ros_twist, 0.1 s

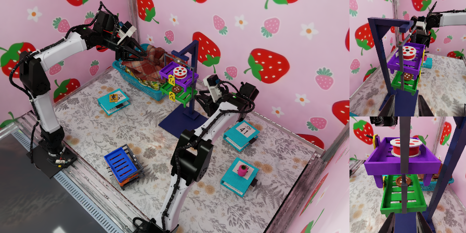R 449 -116 281, 5 98 -19, 100 -4 2, 29. L 404 140 368, 30 -93 -21, -95 -31 1, 30. Camera -173 -534 1025, 49 43 -76, 65 -76 -1

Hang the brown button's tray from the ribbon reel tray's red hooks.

right_twist: {linear: {x: -0.001, y: -0.020, z: 0.002}, angular: {x: 0.00, y: 0.00, z: 0.00}}
right_gripper: {position: 0.030}
left_twist: {linear: {x: 0.000, y: 0.000, z: 0.000}, angular: {x: 0.00, y: 0.00, z: 0.00}}
left_gripper: {position: 0.030}
